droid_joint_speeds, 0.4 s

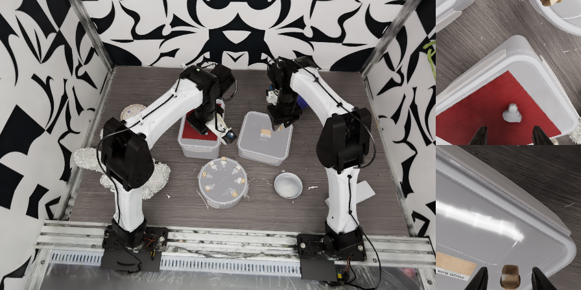R joints 20 130 119 -86 0 0, 386 -160 96, -11 -4 -99, 34 -94 0, 37. L joints -34 113 107 -77 -8 98, 336 98 150, 11 5 -99, -76 65 -6, 40. Camera -99 29 843, 47 3 -88, 5 -100 -1

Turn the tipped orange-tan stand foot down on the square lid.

[0.00, 0.00, 0.00, 0.00, 0.00, 0.00, 0.59, 0.00, 0.00, 0.00, 0.00, 0.00, 0.00, 0.55]
